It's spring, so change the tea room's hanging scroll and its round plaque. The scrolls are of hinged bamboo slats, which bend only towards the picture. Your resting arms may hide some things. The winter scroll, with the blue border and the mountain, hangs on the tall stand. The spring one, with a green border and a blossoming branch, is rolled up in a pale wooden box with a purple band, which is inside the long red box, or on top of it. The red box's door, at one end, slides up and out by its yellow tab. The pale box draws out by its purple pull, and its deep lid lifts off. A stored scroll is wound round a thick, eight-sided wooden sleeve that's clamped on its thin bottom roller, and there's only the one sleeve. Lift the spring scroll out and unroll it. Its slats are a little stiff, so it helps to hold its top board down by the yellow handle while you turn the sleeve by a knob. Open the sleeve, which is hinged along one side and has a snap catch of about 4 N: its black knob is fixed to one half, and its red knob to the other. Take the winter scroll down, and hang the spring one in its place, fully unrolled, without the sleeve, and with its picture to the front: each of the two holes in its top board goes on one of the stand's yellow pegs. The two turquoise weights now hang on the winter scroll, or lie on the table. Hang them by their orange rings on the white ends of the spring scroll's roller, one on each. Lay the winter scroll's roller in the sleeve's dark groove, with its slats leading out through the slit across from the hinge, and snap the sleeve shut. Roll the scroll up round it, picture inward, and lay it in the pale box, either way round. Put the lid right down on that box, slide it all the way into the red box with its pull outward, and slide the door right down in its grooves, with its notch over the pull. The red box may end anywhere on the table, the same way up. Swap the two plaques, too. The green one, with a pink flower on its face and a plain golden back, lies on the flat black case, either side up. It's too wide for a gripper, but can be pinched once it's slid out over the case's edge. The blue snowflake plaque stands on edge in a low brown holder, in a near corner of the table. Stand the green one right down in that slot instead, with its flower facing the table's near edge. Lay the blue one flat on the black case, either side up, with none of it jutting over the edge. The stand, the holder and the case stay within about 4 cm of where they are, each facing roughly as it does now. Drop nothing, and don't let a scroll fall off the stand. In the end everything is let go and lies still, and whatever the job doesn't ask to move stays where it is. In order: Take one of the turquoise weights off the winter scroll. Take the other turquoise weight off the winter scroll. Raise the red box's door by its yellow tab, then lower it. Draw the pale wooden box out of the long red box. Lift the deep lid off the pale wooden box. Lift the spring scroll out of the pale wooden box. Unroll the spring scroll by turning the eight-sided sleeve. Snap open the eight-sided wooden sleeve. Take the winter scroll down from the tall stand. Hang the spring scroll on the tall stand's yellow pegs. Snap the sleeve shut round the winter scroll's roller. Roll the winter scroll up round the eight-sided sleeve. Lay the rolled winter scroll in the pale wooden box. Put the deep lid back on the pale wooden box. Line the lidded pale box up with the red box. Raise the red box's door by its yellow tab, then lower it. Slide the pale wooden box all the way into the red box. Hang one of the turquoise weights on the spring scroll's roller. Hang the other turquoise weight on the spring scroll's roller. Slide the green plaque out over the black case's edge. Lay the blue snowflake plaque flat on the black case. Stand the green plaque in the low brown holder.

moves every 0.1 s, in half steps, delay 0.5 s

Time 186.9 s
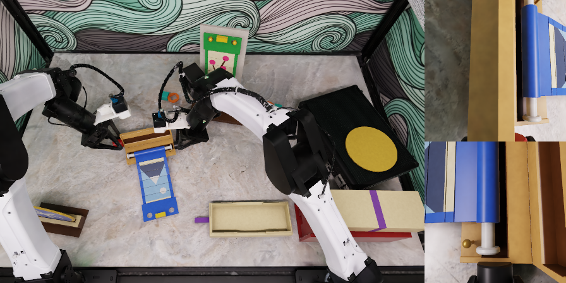C562 R475670338449583476475513596024 L437666337561578486524465409040

L501500496
hold
hold
hold
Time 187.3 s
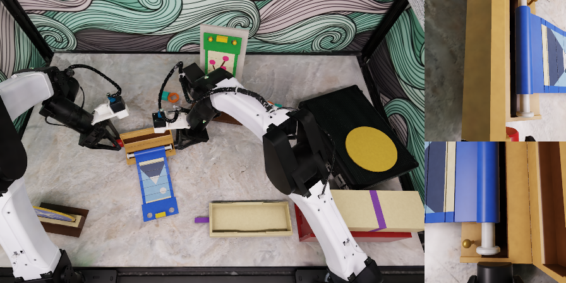C562 R475670338449583476475513596024 L436664336562577485523463410040

hold
L500500502500500500460
L498500502500500500460
L500500500500500500477
